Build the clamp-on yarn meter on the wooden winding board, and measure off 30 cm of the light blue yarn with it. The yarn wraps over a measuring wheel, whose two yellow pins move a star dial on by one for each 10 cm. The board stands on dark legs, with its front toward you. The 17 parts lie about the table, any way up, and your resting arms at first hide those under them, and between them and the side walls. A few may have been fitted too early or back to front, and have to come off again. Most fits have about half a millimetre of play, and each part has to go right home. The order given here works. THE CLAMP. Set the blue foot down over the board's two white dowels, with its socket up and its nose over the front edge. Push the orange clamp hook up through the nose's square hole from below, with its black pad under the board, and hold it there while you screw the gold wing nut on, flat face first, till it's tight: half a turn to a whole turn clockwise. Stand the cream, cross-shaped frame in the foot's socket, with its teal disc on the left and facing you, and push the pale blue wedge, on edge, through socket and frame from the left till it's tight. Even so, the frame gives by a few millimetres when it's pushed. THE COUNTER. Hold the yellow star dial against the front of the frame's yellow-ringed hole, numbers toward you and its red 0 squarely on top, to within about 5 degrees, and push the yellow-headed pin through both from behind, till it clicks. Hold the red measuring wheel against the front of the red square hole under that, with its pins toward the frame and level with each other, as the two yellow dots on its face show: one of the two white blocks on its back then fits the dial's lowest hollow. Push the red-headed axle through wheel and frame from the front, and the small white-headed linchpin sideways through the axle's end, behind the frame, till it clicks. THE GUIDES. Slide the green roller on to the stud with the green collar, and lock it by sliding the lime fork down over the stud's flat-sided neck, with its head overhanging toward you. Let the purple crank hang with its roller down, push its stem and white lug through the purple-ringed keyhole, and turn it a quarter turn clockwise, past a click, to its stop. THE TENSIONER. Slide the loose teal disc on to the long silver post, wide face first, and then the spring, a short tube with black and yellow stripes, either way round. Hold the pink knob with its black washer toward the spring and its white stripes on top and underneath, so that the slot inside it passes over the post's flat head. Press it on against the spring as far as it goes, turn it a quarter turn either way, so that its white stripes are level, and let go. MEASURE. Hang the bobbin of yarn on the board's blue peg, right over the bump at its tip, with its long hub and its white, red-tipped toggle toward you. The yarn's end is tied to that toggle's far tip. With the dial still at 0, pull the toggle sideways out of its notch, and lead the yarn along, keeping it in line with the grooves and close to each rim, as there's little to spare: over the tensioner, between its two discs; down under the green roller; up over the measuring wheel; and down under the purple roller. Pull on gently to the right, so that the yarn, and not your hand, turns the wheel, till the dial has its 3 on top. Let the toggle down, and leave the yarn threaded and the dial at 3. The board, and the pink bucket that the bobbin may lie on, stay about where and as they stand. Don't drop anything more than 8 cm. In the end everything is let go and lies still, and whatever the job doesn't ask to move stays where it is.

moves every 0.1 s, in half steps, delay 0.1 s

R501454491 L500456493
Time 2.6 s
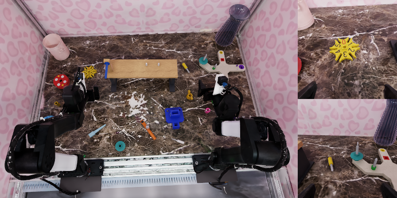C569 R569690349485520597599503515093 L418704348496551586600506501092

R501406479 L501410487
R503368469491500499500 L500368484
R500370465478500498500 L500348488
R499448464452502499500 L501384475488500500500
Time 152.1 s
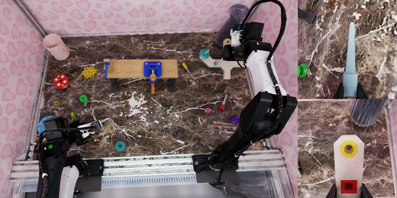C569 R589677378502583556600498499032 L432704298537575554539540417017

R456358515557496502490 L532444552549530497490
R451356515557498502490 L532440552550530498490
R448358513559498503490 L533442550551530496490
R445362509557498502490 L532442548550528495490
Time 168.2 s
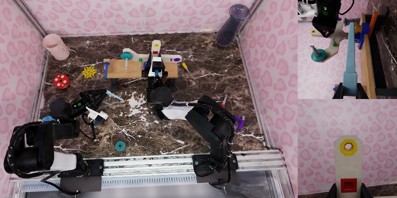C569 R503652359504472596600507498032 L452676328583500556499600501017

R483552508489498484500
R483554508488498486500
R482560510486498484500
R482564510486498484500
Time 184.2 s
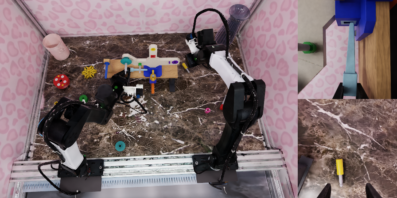C569 R551701381488591540592495539050 L474684359544506590494600496017

R489524484475488492500 L499488509
R489522491478488494500 L500490507
R489526487478488494500 L501494503
R491524480478488494500
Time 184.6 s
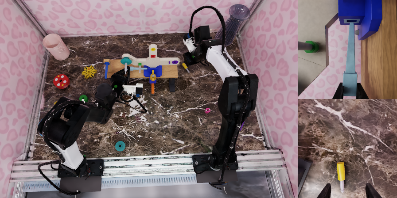C569 R549703383488593534591497540050 L474683360544505590494600498017

R492520483481490493500
R492516483483488494500
R491516485483488494500
R492516483483488494500
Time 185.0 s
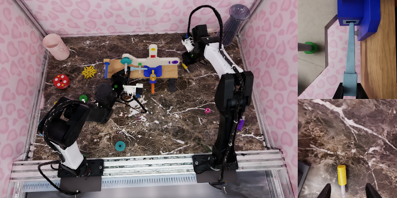C569 R549706385488595529591500541050 L474683360544505590494600498017

R494512480485488493500
R496506476488488493500
R497502475490488494500
R496500479491490495500
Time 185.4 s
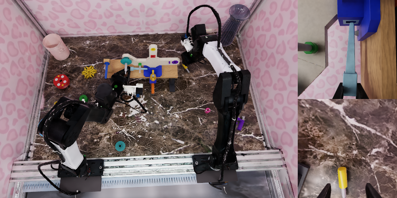C569 R548707385488596525591501541050 L474683360544505590494600498017

R497500482494490494500
R497500482494490494500
R497500486496490495500
R499498490496492495500
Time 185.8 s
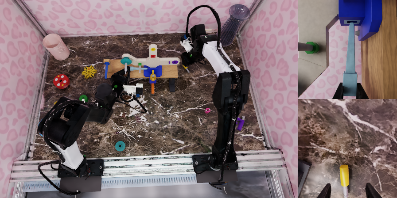C569 R548708383488597523590501543050 L474682360544504590494600498017

R503498495498494496500
R503498499
R504504498
R503504499
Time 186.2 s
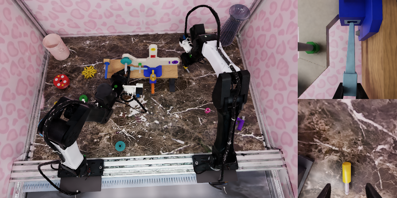C569 R548707382488597522589500545050 L474682360544504590494600498017

R502504501
R502504501
hold
hold
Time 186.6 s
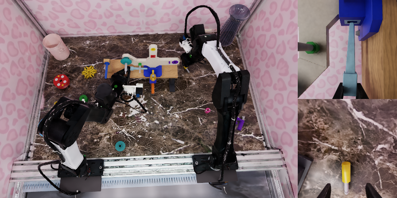C569 R548708382489597521589500545050 L474682360544504590494600498017

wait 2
L499500506
L499502509
L499504509
L502506504
L503504499
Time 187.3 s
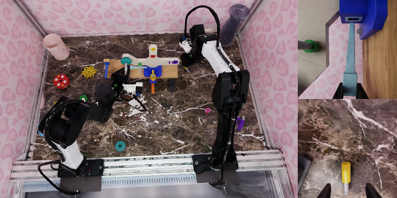C569 R548708382489597521589500545050 L474682362544504590494600499017

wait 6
L507502497
L509502496
L509502496
L505502499
L505502499
L505502499
L505502499
L503502499
hold
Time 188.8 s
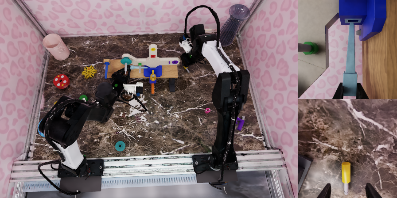C569 R548707382489597521589500545050 L475682361544504590494600499017

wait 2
L504504500
L507504500
L512502500
L500500500
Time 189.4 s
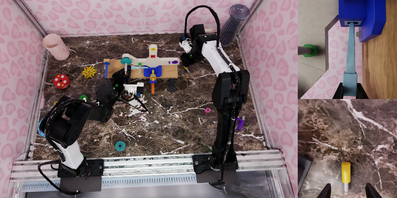C569 R548707382489597522589500545050 L475682361544504590494600499017

hold
L499500497
hold
L502502497
L505502496
L505502496
L505502496
L505502496
L505502496
L505502496
L505502496
L503502495
L505502496
L507502500
L500500500
hold
L498500499
hold
L499502497
L499502495
L499502495
L499502495
L499502495
L499502495
L499502495
L498502496
L498502496
hold
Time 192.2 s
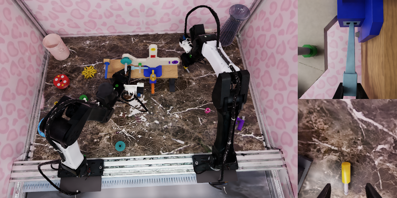C569 R548707382489597522589500545050 L475683361544504590494600498017

hold
L498496499
L500494500
L500494500
L500494500
L500494500
L500494500
L500494500
L500494500
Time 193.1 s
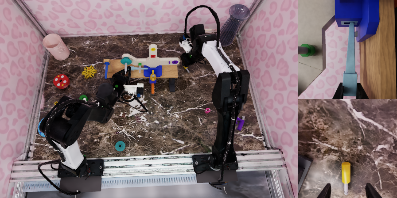C569 R548707382489597522589500545050 L475683361544505590494600498017

hold
hold
hold
hold
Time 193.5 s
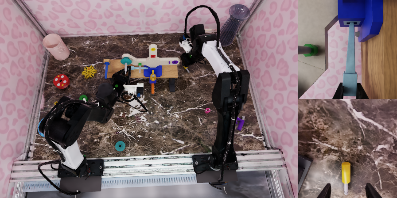C569 R548707382489597522589500545050 L475683361544504590494600498017

hold
L502500501
L504498500
L509498501
L513498501
L517498503
L520496503
L524496503
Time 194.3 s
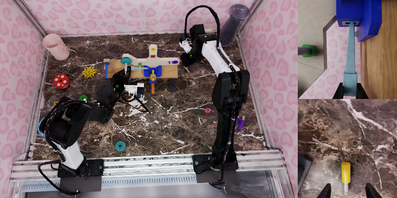C569 R548707382489597522589500545050 L475683361542505591494600498017

L528498503
L525498501
L520500503
L515502502
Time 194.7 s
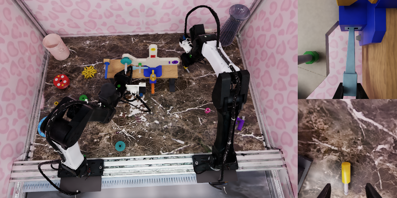C569 R548707382489597522589500545050 L477682361542504591494600498017

L515504502
L515502502
L515504502
L512504503
L509506501
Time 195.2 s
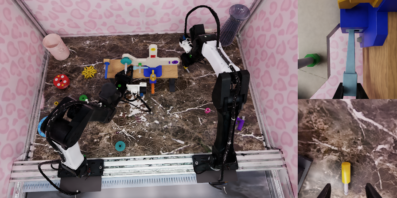C569 R548707382489597522589500545050 L478682361542504590494600498017

L506504501
L503504499
hold
hold
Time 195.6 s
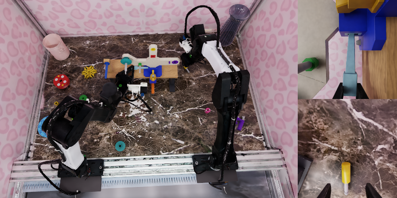C569 R548707382489597522589500545050 L479682361543504590494600498017

hold
L505502499
L512502500
L513502498
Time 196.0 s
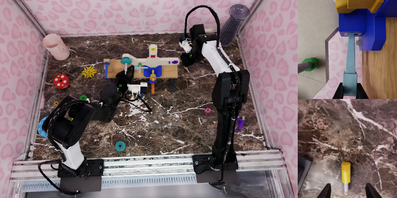C569 R548707382489597522589500545050 L479682361543504590494600498017

L517502499
L517502499
L517502499
L517502499
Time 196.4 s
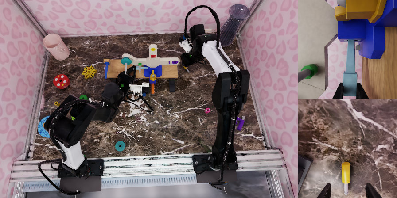C569 R548707382489597522589500545050 L482683361544504590494600499017

L518502497
L515504498
L518504497
L520504498
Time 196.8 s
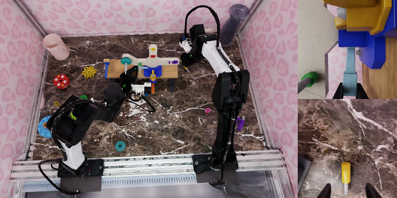C569 R548707382489597522589500545050 L484682361543503590494600499017

L518504497
L513504498
L511504497
L511504497
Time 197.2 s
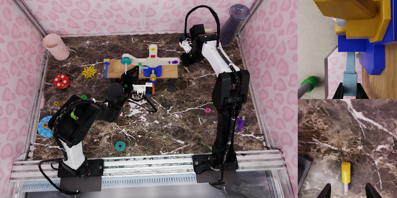C569 R548707382489597522589500545050 L485683361543503590494600499017

L508504498
L511504497
L500500500500500500490
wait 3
L500500500500500500514
L500500500500500500511
L500500500500500500508
L493502503
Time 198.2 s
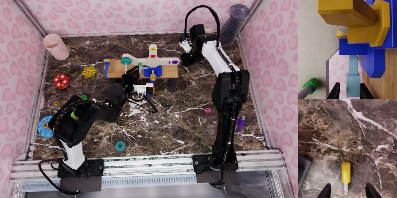C569 R548707382489597522589500545050 L486682361545503589494600500028

L491502504
L491502504
L482502487
L474500470
L475500468
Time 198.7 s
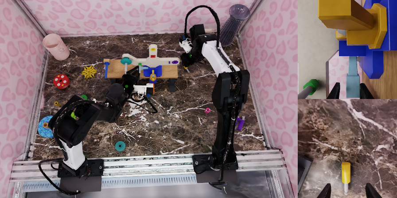C569 R548707382489597522589500545050 L485683359545503589494600499027

L464496478489500503500
L461490490482502503500
L461490495482502503500
L470496503482504503473
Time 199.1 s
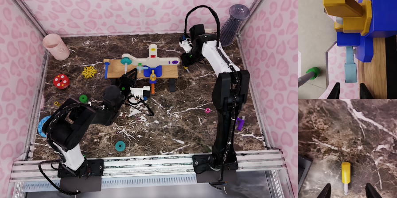C569 R548707382489597522589500545050 L481681358545507589493600495027

L482514506480504506473
L488518509480504506491
L494500513487504502500
L498486515
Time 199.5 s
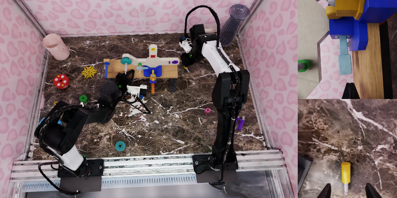C569 R548707382489597522589500545050 L479686359546518587490598486000

L501484514
L502486515
L498490511
L496496507
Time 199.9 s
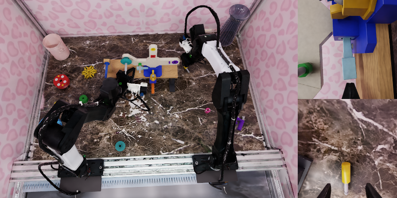C569 R548707382489597522589500545050 L481683361547516587491599487000

L493504503
L493504503
L493502503
L493502503
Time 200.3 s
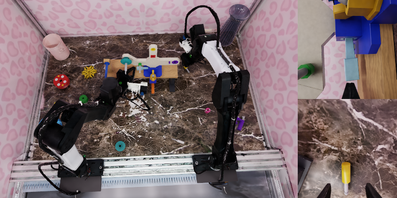C569 R548707382489597522589500545050 L480683361547517586491599486000

L496500502
hold
L500496500
L500496500
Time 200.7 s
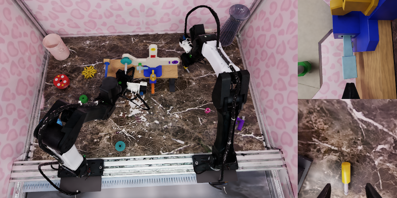C569 R548707382489597522589500545050 L480684362547518587491598485000

hold
hold
L500496500
hold
L500496500
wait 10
L504496500502498501500
L509496501
L512496503502496501500
L515498502502494501500
L512504500
L511508497
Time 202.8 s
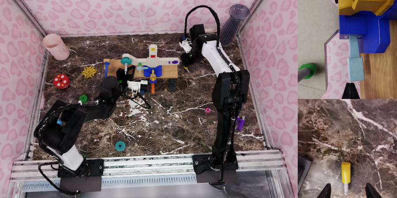C569 R548707382489597522589500545050 L481682363546516587491599487000

L504512498
L503512499
L504512498
L504512498
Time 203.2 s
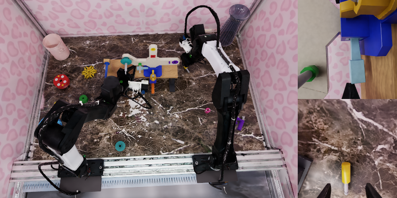C569 R548707382489597522589500545050 L481682363545516588491599487000

L504512498
L504512498
L503512499
L500510500
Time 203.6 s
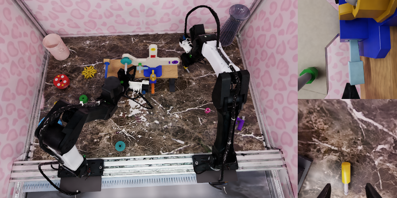C569 R548707382489597522589500545050 L481682362544516588491599486000

L500504500
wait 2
L507500500
L514500499
L520500498
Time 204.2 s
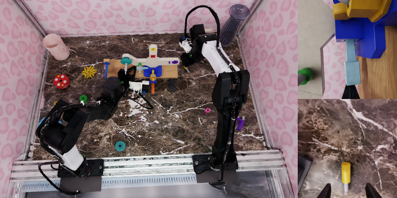C569 R548707382489597522589500545050 L482683362544517588491599486000

L523500500
L516500500
L513500501
L513500501
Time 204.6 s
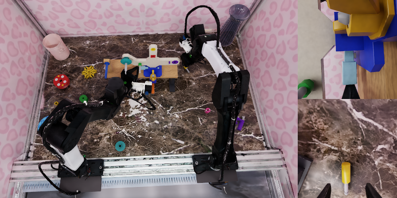C569 R548707382489597522589500545050 L485683362545517588490599486000

L513500501
L509502501
L507502500
L507502500
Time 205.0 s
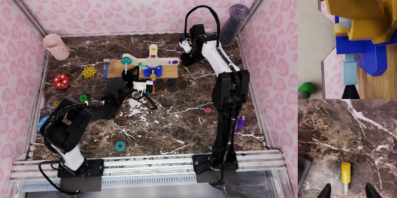C569 R548707382489597522589500545050 L485683362543516589491599486000

L507502500
L507502500
L507502497
L507502497
L507500497
